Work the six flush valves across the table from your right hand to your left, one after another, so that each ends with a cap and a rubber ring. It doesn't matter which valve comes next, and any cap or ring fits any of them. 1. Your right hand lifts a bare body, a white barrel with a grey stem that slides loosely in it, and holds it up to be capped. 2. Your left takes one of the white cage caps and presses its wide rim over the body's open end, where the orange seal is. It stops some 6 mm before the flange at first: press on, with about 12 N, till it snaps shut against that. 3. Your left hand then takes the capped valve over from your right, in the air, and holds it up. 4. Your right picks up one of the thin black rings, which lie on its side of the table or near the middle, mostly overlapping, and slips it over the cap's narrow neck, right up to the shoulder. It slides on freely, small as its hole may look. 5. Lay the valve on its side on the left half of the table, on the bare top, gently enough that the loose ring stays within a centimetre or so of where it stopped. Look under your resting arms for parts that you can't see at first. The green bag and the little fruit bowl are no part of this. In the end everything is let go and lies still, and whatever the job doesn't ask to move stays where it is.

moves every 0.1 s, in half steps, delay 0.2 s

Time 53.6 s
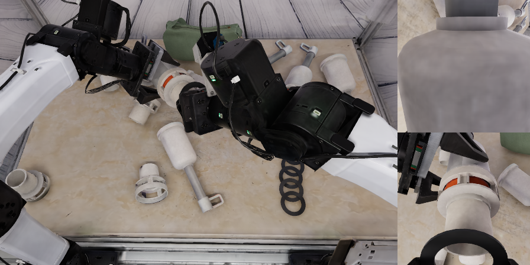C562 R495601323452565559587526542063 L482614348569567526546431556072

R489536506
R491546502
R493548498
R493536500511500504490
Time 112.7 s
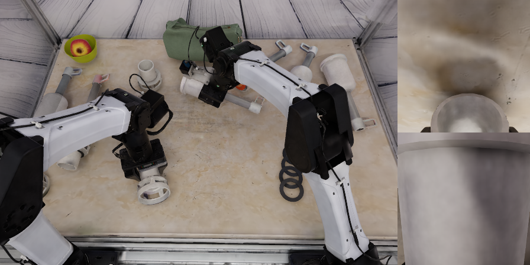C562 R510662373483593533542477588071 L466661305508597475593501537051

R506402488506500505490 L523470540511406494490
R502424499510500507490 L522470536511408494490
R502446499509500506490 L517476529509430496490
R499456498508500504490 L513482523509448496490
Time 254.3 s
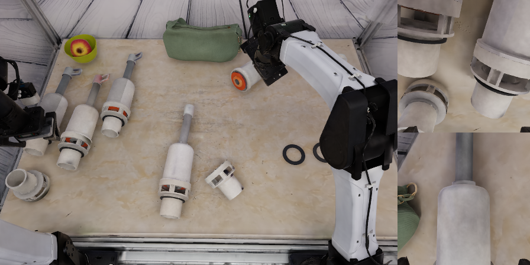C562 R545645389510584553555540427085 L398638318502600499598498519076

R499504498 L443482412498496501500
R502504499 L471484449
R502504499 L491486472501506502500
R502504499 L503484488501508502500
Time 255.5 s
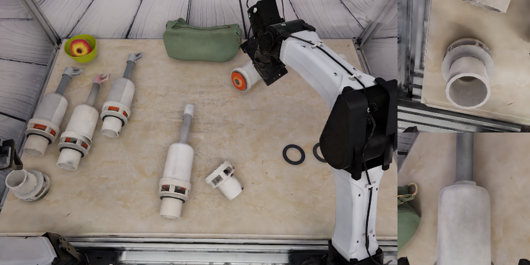C562 R545645389510584553555540427085 L384635300502600498597498524076

R502504499
R502504499
R500504497
R500504497
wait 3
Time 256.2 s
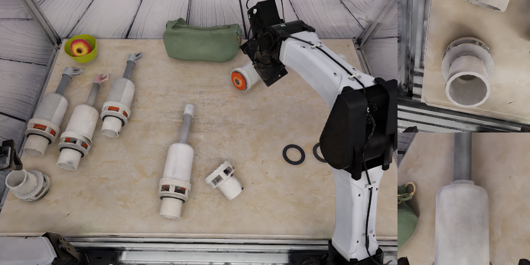C562 R545646389510584553555539426085 L384635300502600498597498524076

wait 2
R502520519 L494524509506500501500
R504544535 L488544517512500503500
R506568551 L488568514510500503500
R509576558 L493578513508500501500
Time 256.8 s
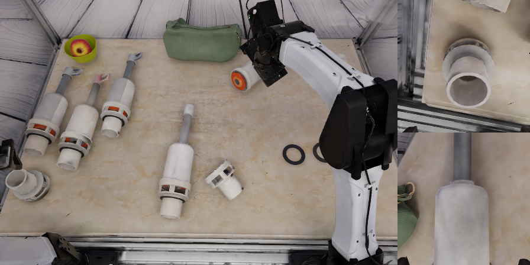C562 R545648389510585552555539426085 L384636300502600499597499524076

R511562557 L493572513508500501500
R507544555507496502500 L493570510507498500500
R506530541504496502500 L498564507
R504520532502494503500 L499556506503498498500
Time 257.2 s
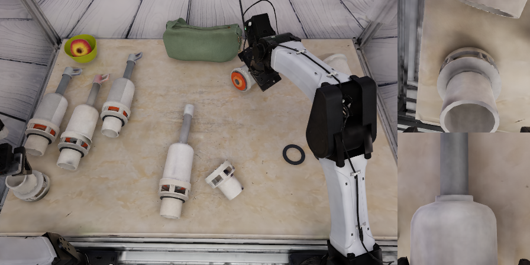C562 R547662396512585551554538425085 L384646300501600500597499524076

R500500520504494502500 L501546504
R498484514504494502500 L502540503
R496482511 L506530498500500497500
R496484511 L508520494
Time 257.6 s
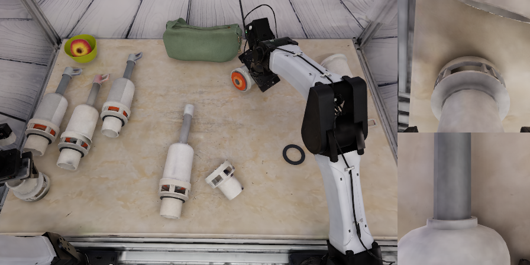C562 R548667399511585551554538425085 L383653300501600500597499524076

R496484511 L508514497
R496484511 L508514497
R496486508 L508514497
R498494504 L506514495
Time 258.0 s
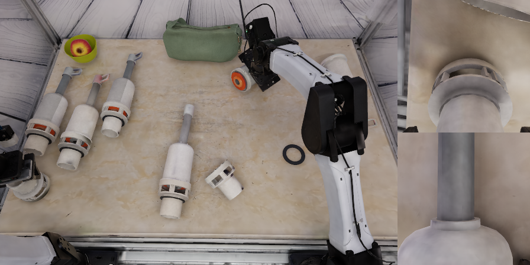C562 R548666400511585552555539426085 L384654300501600500597499524076

R500498500500500500469 L506514495499500496460
R500500500500500500469 L506512495499500496460
R500500500500500500482 L506510498499500496477
R500500500500500500485 L505504496499500496485
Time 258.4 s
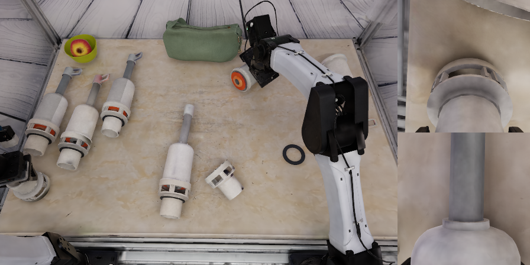C562 R547665401510584553555540427071 L384655300501600500597499524054

R500500500500500500485 L505504496499500496485
R500500500500502500485 L505504496499498496485
L505504496
L505504496
L505504496
L505504496
L505504496
L506504498
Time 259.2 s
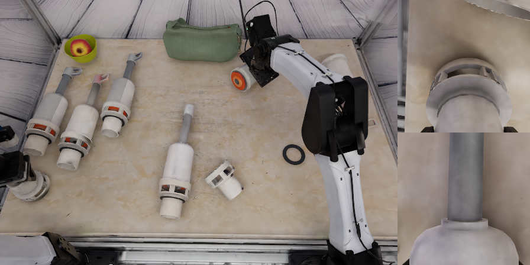C562 R547665401510584553556539427070 L384655300502600500597499524051

L506504498
L506504498
L504504499
L504504499
L504504499
L504504499
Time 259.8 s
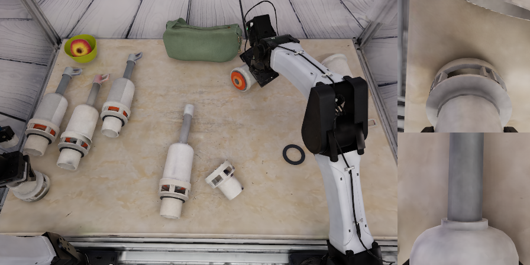C562 R547665401510584553555540427070 L384655300502600500597498524051

L503504500
L503504500
L503502500
L503502500
L503502500
L503502500
R503474488496500498490 L510476490496500495490
R503448475493500498490 L517450482494500492490
R503410465493500498490 L524412479493500490490
R500376460494500499490 L521378481495500494490
R485316461523504517490 L542362496508500491490
R465266461551506537490 L572358503517500487490
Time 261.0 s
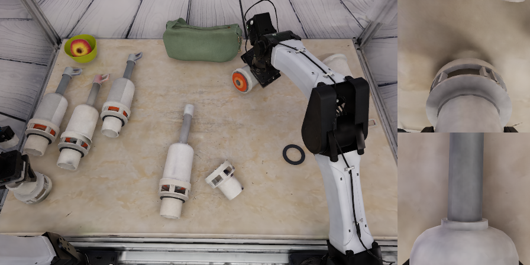C562 R548663397511587547555534424070 L387649298508600496597493525051

R452260424567508555490 L612368508529500478490
R438266412578508569490 L636376517535500471490
R437318387569510571490 L649388520539500468490
R441362376558512569490 L648392526542498466490
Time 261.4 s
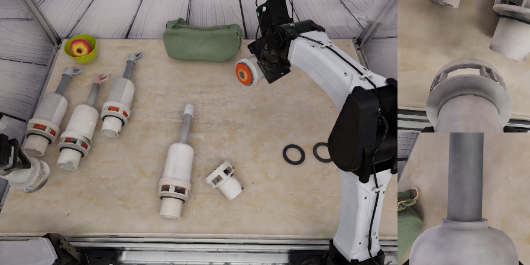C562 R547640386504582557547549426070 L396631300516598505596483523051

R453424385537508552490 L649398530543496464490
R464466394521504537490 L647400534545494463490
R475474441515502526490 L650404542549494462490
R482474476513500517490 L650406552555492460490
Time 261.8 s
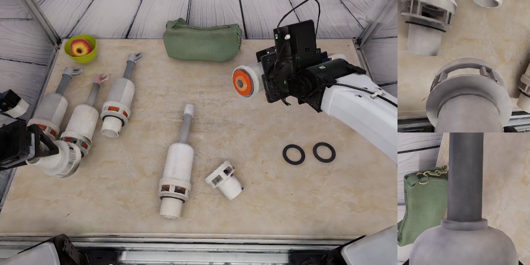C562 R541626363490569572528571436070 L420619303534592520591462516051

R486464501515500513490 L652412558558490458490
R488460504517498512490 L651412563560488454490
R488462501516496511490 L653412569565486450490
R488464501514496509490 L654408574569486445490
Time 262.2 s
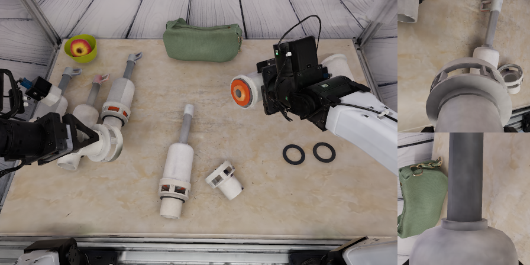C562 R540627358488568572522573435070 L445611306551578535583444505051

R490468500513496507490 L655408575572484443490
R490474500510496507490 L654404576574482439490
R492486499505496504490 L654406574574484436490
R494498499 L652404570575484430490
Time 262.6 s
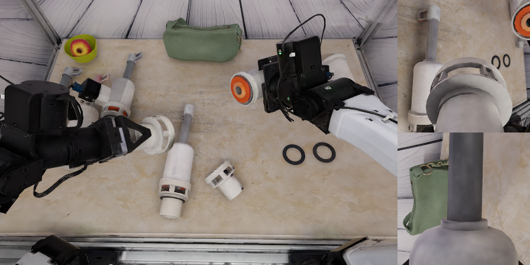C562 R539623358486564576520577439070 L472612309567560544570429490051

R497504500 L634422564567486439490
R500504500 L620434555559490445490
R500504500 L579440541542492463490
R500504500 L541442531527492477490
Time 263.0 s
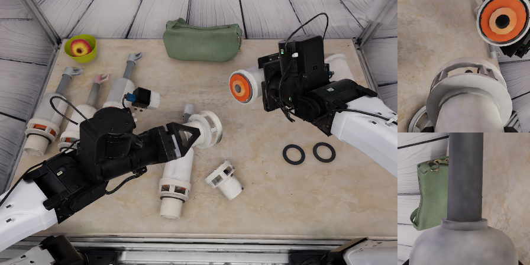C562 R538622358484562577520578441070 L496620313576541550558422476051

R500504500 L515420526526490478490
R500504500 L509418521524492479490
R500504500 L507420520523492480490
R500504500 L506422518521492481490
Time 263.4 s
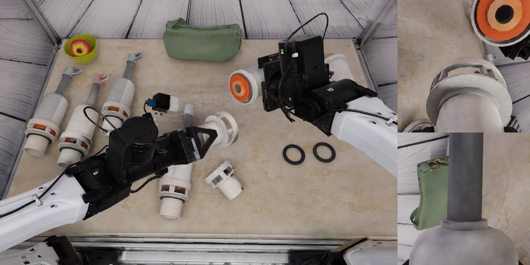C562 R538622358484562577520578441070 L503624315578536552555421472051

R503504500 L506424518522492483490
R503504500 L506424518522492483490
R503504500 L507426515521494481490
R503504500 L507432512518496484490
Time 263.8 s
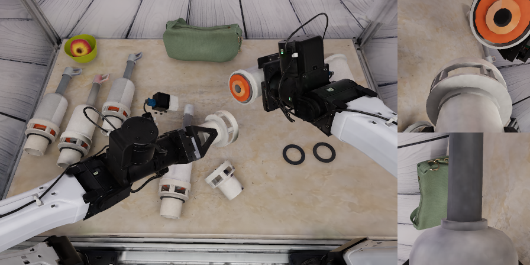C562 R538622358484562577520578441070 L503623316577535553555421472051

R503504500 L503450508513498487490
L502468503508500494490
L500490500
L500504497
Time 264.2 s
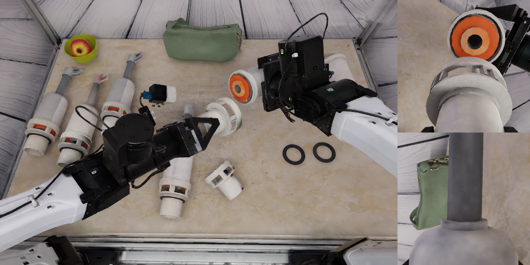C562 R538622358484562577520578441070 L504615318578525557550420467051

L500508497
L499508498
L499508498
L499508498
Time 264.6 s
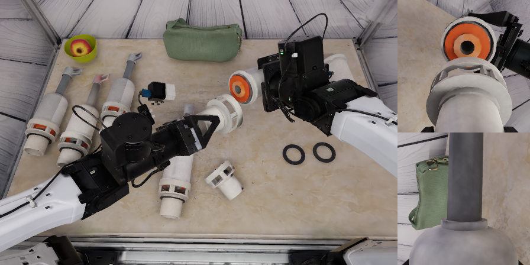C562 R538622358484563576521578440070 L504614318578524558549420466051

L499508498
L499508498
L499506498
L499506498
L497506500
L499504498
hold
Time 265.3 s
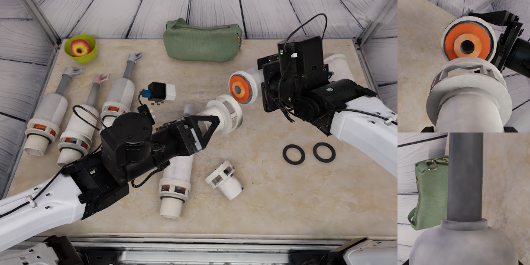C562 R538622358484563576521578440070 L504614318578524557550420466051

hold
hold
hold
hold
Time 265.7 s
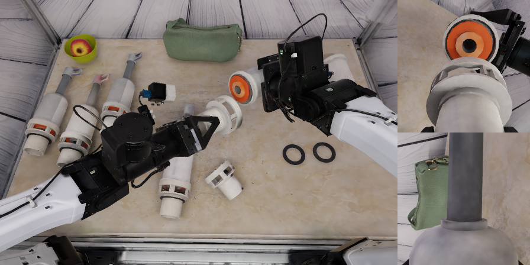C562 R538622358484563576521578440070 L504614318578525557550420466051

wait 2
L510496520
L522490539
L525482559
L522482569
R494498499 L512490556500498503490
R493498498501498502490 L511496537498496504490
R490496497 L509506518496498505490
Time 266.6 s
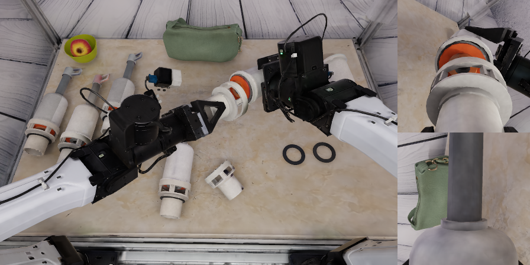C562 R538622358484563576521577440070 L508610326578524558550420466051

R488496497500498503490 L507510512496498505490
R488496497 L503514510
R490496497 L504514509
R493498498 L503514510
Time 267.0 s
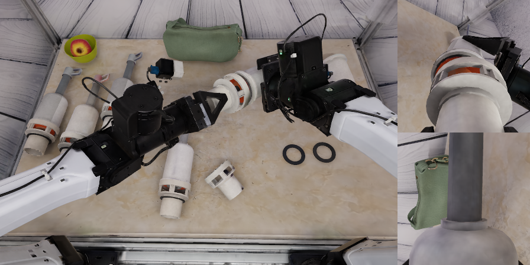C562 R538622358484563576521577440070 L508609328577524559550420467051

R493498498 L504512509
R489496496 L503510508
R488496494500496503490 L501504504
R488496494
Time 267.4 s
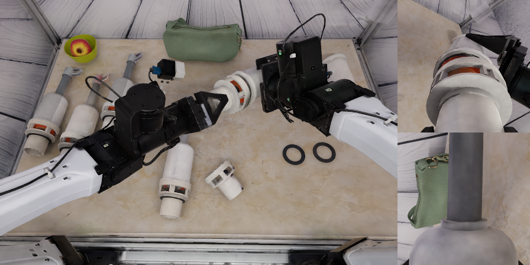C562 R537622358484563576521578440070 L509610329577526558551420468051

R489498496 L500496503
R488496494500496503490
R488496494
R488496494501496504490
